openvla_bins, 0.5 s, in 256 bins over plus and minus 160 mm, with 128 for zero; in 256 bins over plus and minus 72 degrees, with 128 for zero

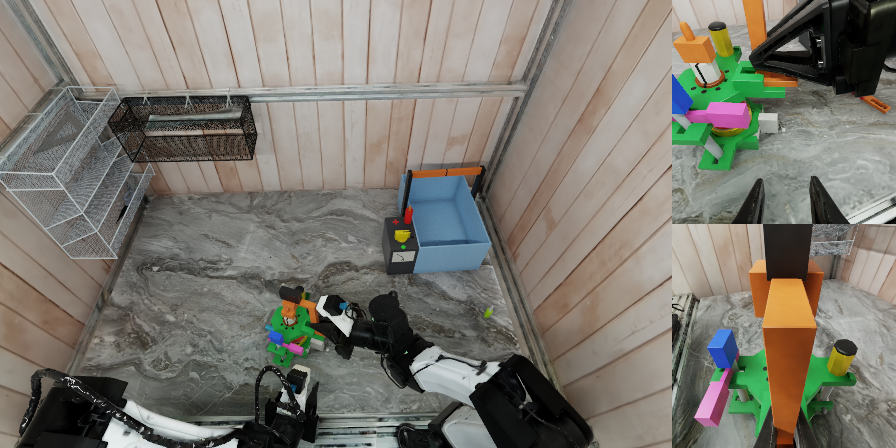R -43 218 804, -90 -7 43, 34 -73 59, 12. L -59 332 750, 29 -41 87, 95 22 -22, 32. Camera 903, -3 -63 -78

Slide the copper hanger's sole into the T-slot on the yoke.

123 126 130 128 128 128 0 128 128 128 128 128 128 88
